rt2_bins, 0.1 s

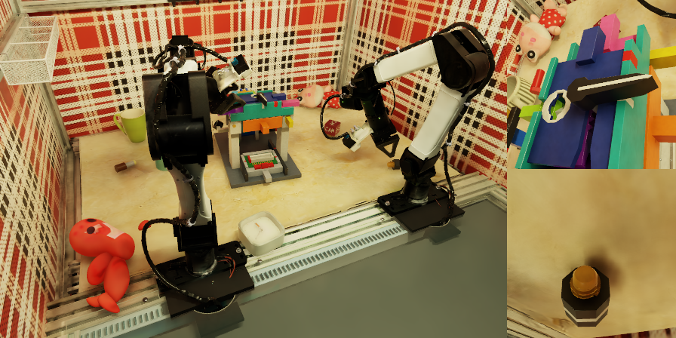R 163 -336 80, -17 -42 -89, 92 -40 2, 63. L 292 101 272, 29 -86 -42, -86 -4 -51, 51. Camera -517 394 640, 75 -32 -58, -39 -92 0

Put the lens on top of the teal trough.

0 128 128 128 128 129 128 80 128 128 128 128 128 128 116
